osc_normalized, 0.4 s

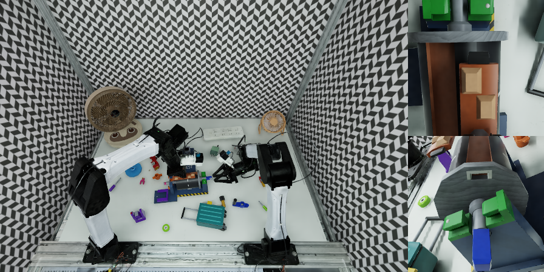R 294 -105 74, -25 93 -28, 88 10 -46, 32. L 272 38 145, -8 -30 -95, -99 -10 12, 11. Camera -114 -60 871, 64 1 -77, 1 -100 -1

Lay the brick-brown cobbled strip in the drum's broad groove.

[-0.018, 0.082, -0.027, -0.008, -0.004, -0.006, 0.31, 0.000, 0.000, 0.000, 0.000, 0.000, 0.000, 1.00]
